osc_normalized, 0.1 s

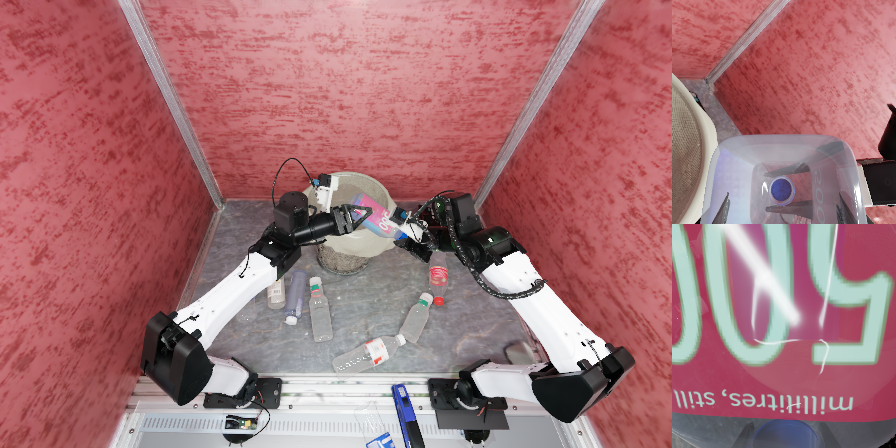R 315 -115 309, 54 51 -67, 83 -45 33, 30. L 333 -6 385, 43 -90 -6, -59 -33 74, 58. Camera -117 63 882, 64 -1 -77, 0 -100 1

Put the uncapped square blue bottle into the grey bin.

[-0.001, 0.007, 0.001, 0.000, -0.001, 0.005, 1.00, -0.001, 0.002, 0.000, -0.001, -0.004, 0.002, 0.62]
